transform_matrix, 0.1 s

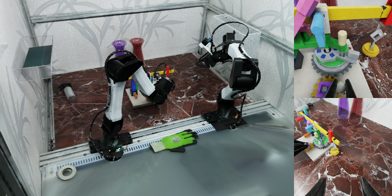R 235 -267 221, 64 58 -50, 67 -74 0, 52. L 241 -10 73, 89 -21 -41, -22 -98 2, 13. Camera -805 397 861, 76 -26 -60, -32 -95 0
right matrix: 0.372 0.673 0.639 0.235 0.340 -0.740 0.581 -0.267 0.864 0.001 -0.504 0.221; gripper: 0.052
left matrix: 0.402 -0.219 0.889 0.241 -0.069 -0.975 -0.209 -0.010 0.913 0.023 -0.407 0.073; gripper: 0.013

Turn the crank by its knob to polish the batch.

right matrix: 0.372 0.673 0.639 0.235 0.340 -0.740 0.581 -0.266 0.864 0.001 -0.504 0.220
left matrix: 0.415 -0.223 0.882 0.234 -0.088 -0.975 -0.205 0.002 0.905 0.008 -0.424 0.072; gripper: 0.008
